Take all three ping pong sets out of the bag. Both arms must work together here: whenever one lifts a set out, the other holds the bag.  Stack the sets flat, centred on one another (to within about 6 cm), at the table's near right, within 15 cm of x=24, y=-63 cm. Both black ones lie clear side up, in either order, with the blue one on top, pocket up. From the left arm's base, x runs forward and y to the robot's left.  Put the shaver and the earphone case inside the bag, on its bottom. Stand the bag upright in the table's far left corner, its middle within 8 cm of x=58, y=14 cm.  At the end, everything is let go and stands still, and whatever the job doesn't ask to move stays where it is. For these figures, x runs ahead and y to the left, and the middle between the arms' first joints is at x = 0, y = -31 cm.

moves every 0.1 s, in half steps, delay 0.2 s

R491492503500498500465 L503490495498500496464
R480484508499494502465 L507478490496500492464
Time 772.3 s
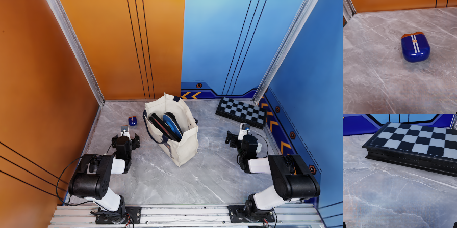C549 R593696383511534593599503488097 L431698381480537591598513516096

R455458521496488502482 L517446478493500481481
R430428533498480503500 L524416471492498473500
R404400547499474504500 L534392463485498461500
R395398546496472507500 L541392453477498456500
R390412540486468507500 L542408437466498451500
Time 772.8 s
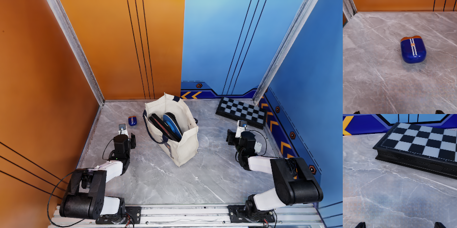C549 R587690386505536593600503494062 L432688378482540590598506517061

R390422535481468507500 L543426425457498450500
R390424532481468507500 L543434421455500448500
R388424531482468505500 L546430420455500448500
R384432533479466506500 L556432434458498448500
R385440532478466504500 L567434451461498450500
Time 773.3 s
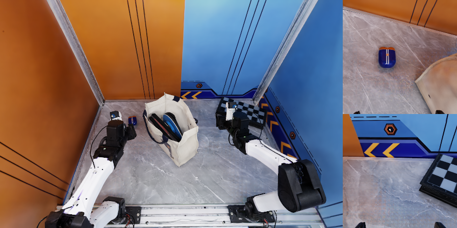C549 R566668397485536592599506514062 L440661371496551586596479517061

R394452516479468503500 L575458478465498455500
R402464500479472503500 L574482497468498462500
R417476488482476502500 L565492507473496468500
R421486471483478503500 L555486510480494472500
R421490457486480503500 L548476515487494477500
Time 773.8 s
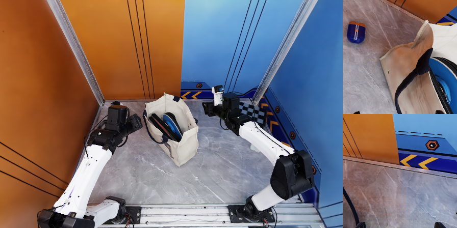C549 R546653403467541585594510532062 L454649368514565575588457521061

R419490449488480504500 L545472515491494477500
R418482443492482504500 L536474514493496481500
R424472440496484507500 L531480511496496485500
R427466437498486506500 L527480511496496488500
R449460450501490506500 L520482506497498491500
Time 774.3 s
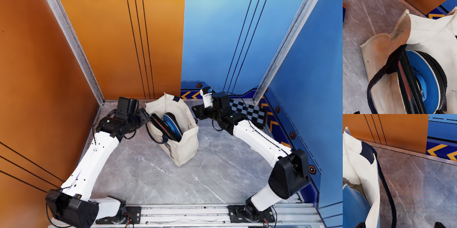C549 R530654395456549575589514543062 L463647372521569569581448527061

R452454449503492507500 L514482504498498492500
R451452448503492507500 L511482502499498494500
R441452441502490508500 L511482502
R451452451504492508500 L509482504
R460452459504494508500 L506486502501498496500
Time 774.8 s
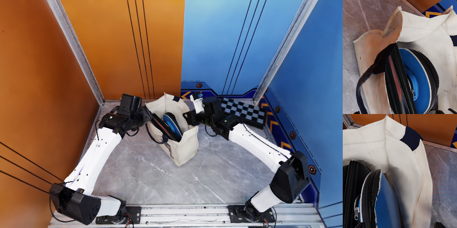C549 R518654384448552568584516551062 L466646373523570568579446529061

R468452465504498508500 L504486501
R469452467504498508500 L504484501
R471454468504496508500 L506484502
R478454476504498508500 L505484503
R483454479506500509500 L505488503
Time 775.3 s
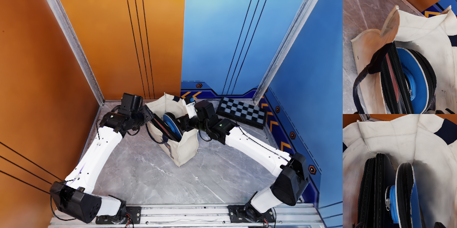C549 R509653376444552564581518556062 L467646374524570567578445530061

R488454485507500507500 L502492501
R490454486507500507500 L502492501
R490454486507500507500 L503490499
R487454484507500507500 L503490499
R483452482507500507500 L502492501
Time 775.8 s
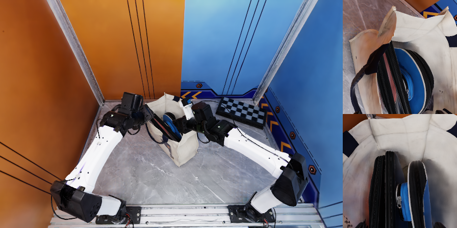C549 R506653374442553562580519558062 L468645374524570567578444530061

R487452484507500507500 L502496501
R492454490507500507500
R497458493506502506500
R499458494506502506500
R499458494507502507500
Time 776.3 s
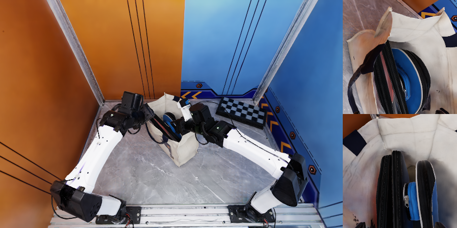C549 R503652372441553561579519559062 L468644374525569568577444530061

R498458496507502507500
R498464496506502506500
R498472499504500505500
R501488498
hold
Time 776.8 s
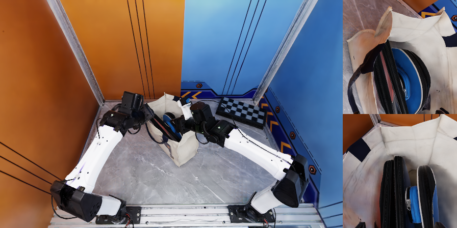C549 R503648371440550563579520559062 L468644374525569568577444530061

R500508500
R500508500
R500506500
R500506500
R500506500
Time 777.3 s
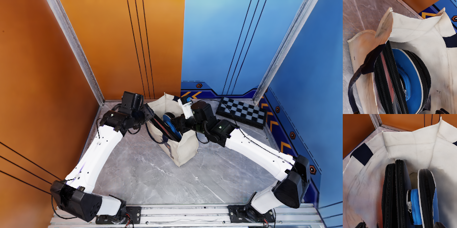C549 R503646371440549563578520559062 L468644374524569568577444530061

R499506502
R499504502
R499504502
R499504502
R499504502 L499504502497502501500
R499504502 L498508503494502506500
R499504502 L496522507485504512500
R501504503 L494534506477506521500
R501504503 L488548507468506529500
R500504500 L486556503462508535500
R498504499 L481560499461508537500
R500504500 L481556492462508535500
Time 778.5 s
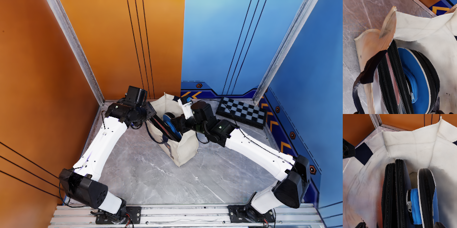C549 R503646371440549563578520559062 L469647378519578560582454534061

R500504500 L481550485467508531500
R500504500 L483532482476506522500
R500504500 L485528483479506520500
R500504500 L484524487481506518500
L487526491481506518500
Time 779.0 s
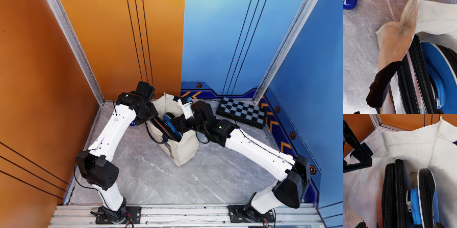C549 R503646371440549563578520559062 L467655380507589544589474538061

L488532492481506518500
L488526489483504515500
L489522488484504513500
L488520489484504513500
L489516491488504511500
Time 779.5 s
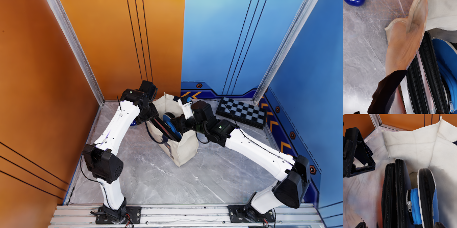C549 R503646371440549563578520559062 L467658381501593537591483538061

L491516489489504509500
L492514487490504508500
L493510488493502507500
L494510491494502506500
L494512491494502506500
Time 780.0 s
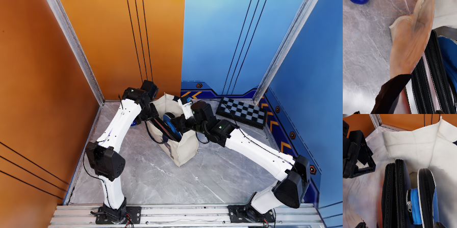C549 R503646371440549563578520559062 L466659381499594534592487538061

L493510493494502506500
L494510494495502504500
L496508495
L499504497
L498504499
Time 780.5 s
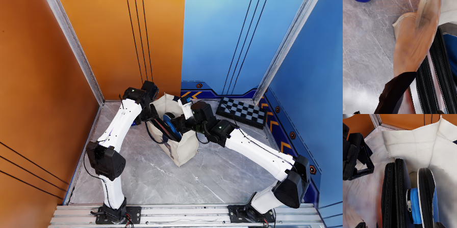C549 R503647371440549563579520559062 L466660380497595532592490537061

hold
hold
hold
hold
hold
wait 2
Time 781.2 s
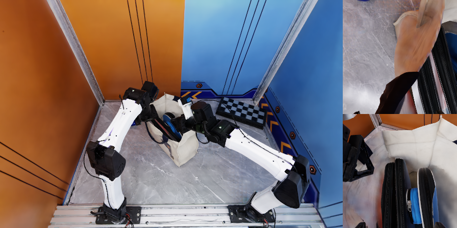C549 R503647371440549563579520559062 L466660379496595531592491537061

L500498500500500500460
L500498500501500498460
L500498500501500498460
L503498499501500498479
L502496501501500498494
L504498501
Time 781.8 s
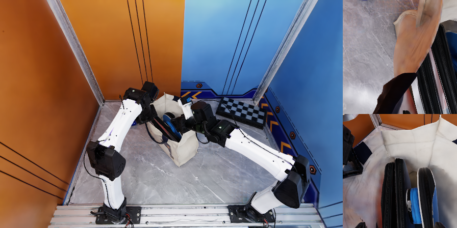C549 R503647371440549563579520559062 L466661379496595531593492537006

L504498501
L504496501
L504498501
L504498501
L504498501
L503498499
L502496501
L503498499
L503498499
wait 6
R499502502497500498500
R497504501492498497500
R494510498484494492500
R490508493476490489500
R487506491467486485500
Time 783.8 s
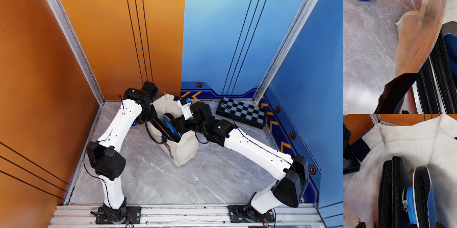C549 R503649371441552562579520559062 L465660379496595531593492537005

R492514487459482482500
R493526481454480479500
R499540473449480476500
R498546467448478473500
R500548464447478472500
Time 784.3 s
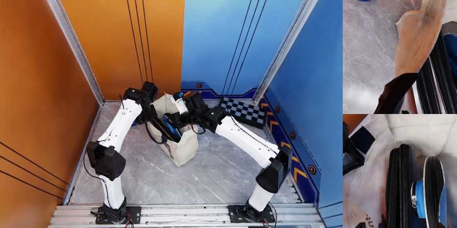C549 R498650373441567546576526560062 L465660379496595531593492537005

R502564461449478471500
R506580458451478470500
R509596458458482472500
R507596464468486476500
R507588468476488482500
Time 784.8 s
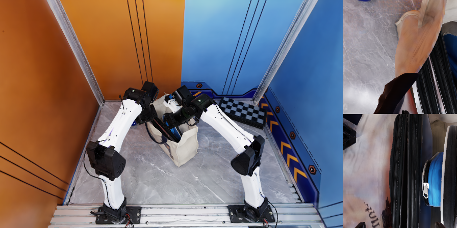C549 R494661372449584519573531561062 L465660379496595531593492537005

R504558476484492487500
R498552484488492492500
R493548488493494496500
R491548489495494497500
R489544491495494497500
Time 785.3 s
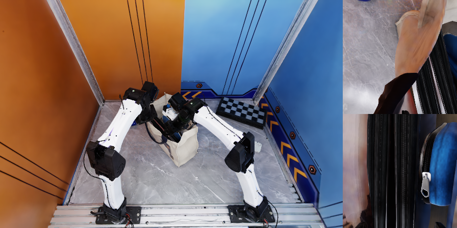C549 R495676369457590507574531559062 L465660379496595531593492537005

R488532492499494497500
R493534493499496494500
R494540494500496493500
R499540494499496490500
R498532496500498493500
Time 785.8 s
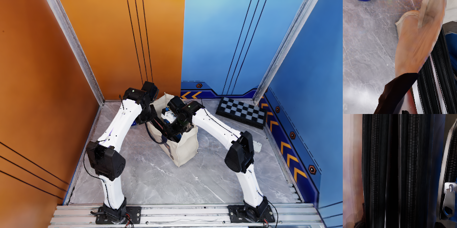C549 R493681368456589504573533560062 L465660379496595531593492537005

R497530498
R498528496
R499522497
R501518498
R502516497
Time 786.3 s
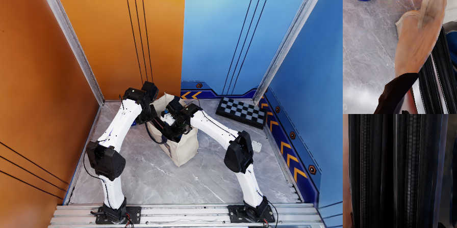C549 R493685368457590505573532560062 L465660379496595531593492537005

R502516497
R502516497
R501514496
R501514496
R501512496
R501510496
R501508496
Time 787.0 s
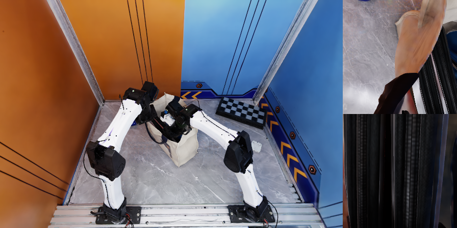C549 R493686368458591505573531560062 L465660379496595531592492537005

R501504496
R502502497
R502502497
R502500497
R502500497
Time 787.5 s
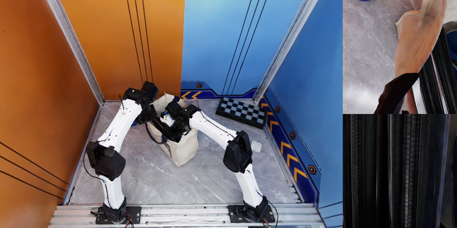C549 R493687368459591505574530561062 L465660379496595531592491537005

hold
R501498496
R499498497
R499496497
R499496497
R499496497
R501496498503502499460
R503496502505504496460
R505496503508510491460
R503498502513514487460
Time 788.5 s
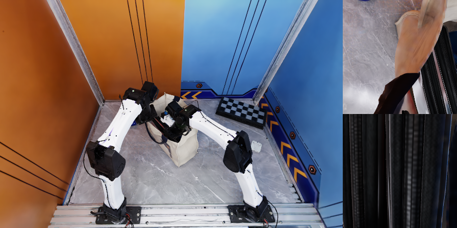C549 R494687369461592506575528560050 L465660379496595531592491537005

R503498502514516486460
R504498501514518486460
R502482501508514491460
R503466499506510494460
R503426502504508501460
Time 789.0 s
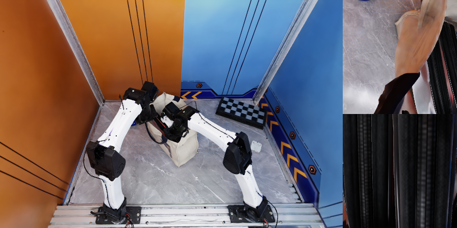C549 R495687369470594515580516558042 L465660379496595531592491537005

R505390503504508505460
R512348508511508517490
R511360512514508522490
R510332521521508533490
R503352524523508534490
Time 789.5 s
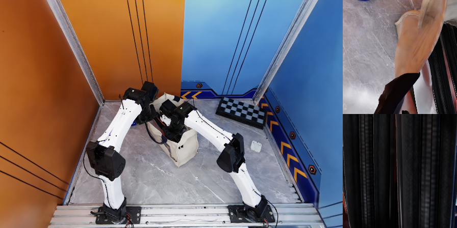C549 R496682368476596512581513556042 L465660379497595531593491537005

R512324532524510547490
R512354529523510542490
R520320535528512552490
R512324532530510549490
R506328528534508547490
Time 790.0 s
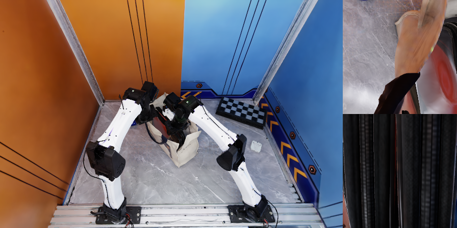C549 R498674369471595511582519554042 L466660379497595531593491537005

R502336523534506542490
R496356517533504537490
R510326528533508551490
R509328530533508551490
R506334528536508548490
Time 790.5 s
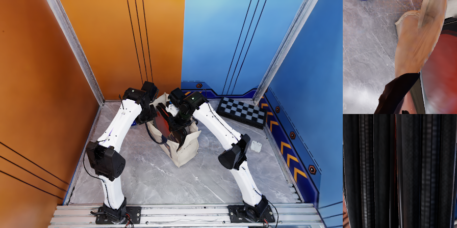C549 R500669370466593511583524551041 L466660379497595531593491537005

R501350524536506540490
R503332531536506550490
R502346530533504548490
R501356527533504544490
R514340533532510550490
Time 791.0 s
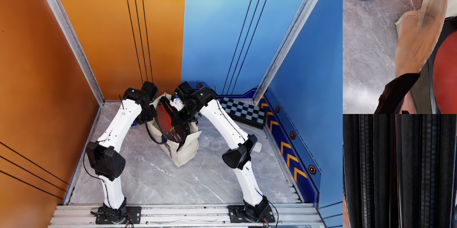C549 R503660373457589514582532547041 L466660379497595531593491537005

R507346526533508548490
R503350524535504545490
R517332533535510552490
R512342529536508548490
R506352528538506544490
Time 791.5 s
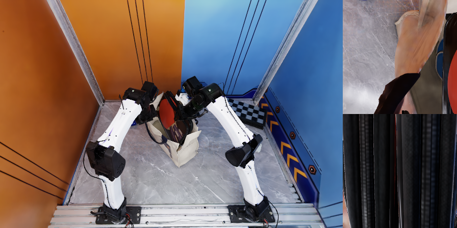C549 R506655376450585515582540542041 L466660379497595531592491537005

R499358523542502538490
R514342533539512545490
R512348532538512544490
R509354530538508540490
R522340539538516544490
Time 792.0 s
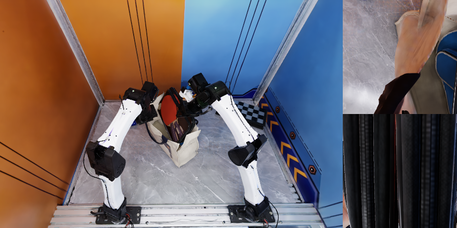C549 R509651377444582516580548536041 L466660379497595531593491537005

R517348535539514543490
R533352548531522547490
R546358557526532548490
R540362555528528545490
R533368548536524536490
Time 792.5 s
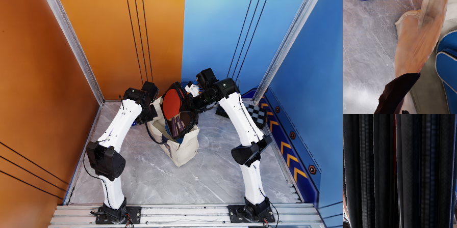C549 R512644379437575518577558529041 L466660379497595531593491537005

R549372557534532535490
R548378558538530530490
R568372567532538535490
R563378568536536529490
R582388557533542529490
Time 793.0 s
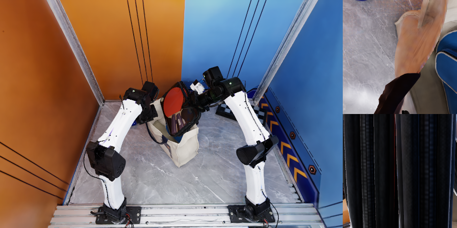C549 R514640380429569516570569517041 L466660379497595532593491536005

R604398545532546528490
R596400547535544523490 L496500499
R582402554537540517490 L496500499
R578418545536538514490 L494500498
R585440523531534515490 L496500499
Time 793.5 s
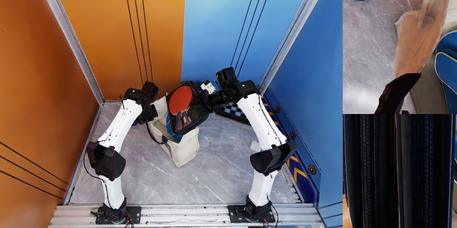C549 R523635378423560520563578507041 L467660379498595532593490535005

R597448495523532516490 L496500499
R589440497521532512490 L494498498
R590446490518530512490 L493500500
R575452481520522513490 L494500501
R565446457523510520490
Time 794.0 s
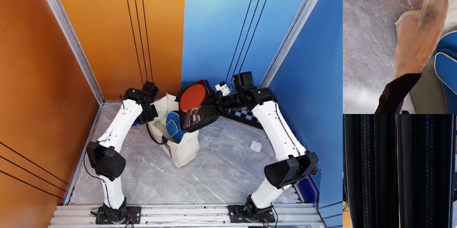C549 R536635377424557533559580498041 L466660379497595531593491536005

R540422462536502519490 L505500503
R546426456535500516490 L505500503
R555438453532502517490 L505500503
R564450444528502519490 L505500503
R547450454530498513490 L505500503
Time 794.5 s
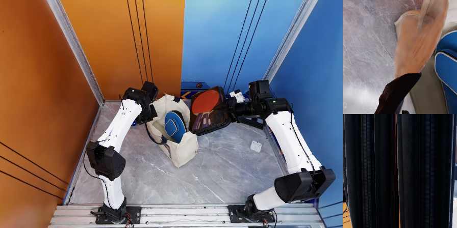C549 R549637370425554538553584485041 L466660379496595531592491538005

R539444452532494514490 L505500503
R534434448536490519490 L505500503
R538432432537488524490 L505500503
R525426440537488520490 L505500503
R518438440539486521490 L505500503
